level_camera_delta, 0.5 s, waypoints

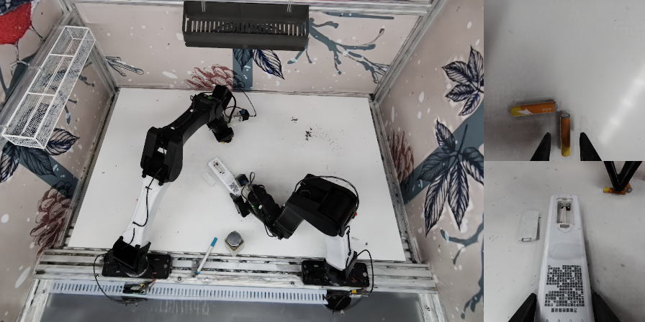R 2 933 400, -53 50 68, 79 0 62, 49. L -45 918 624, 26 96 12, 43 0 -90, 27. Camera 945, 1 87 49, 100 -2 0

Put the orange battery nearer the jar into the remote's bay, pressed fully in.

R513524489493499490477 L498518497497499503502
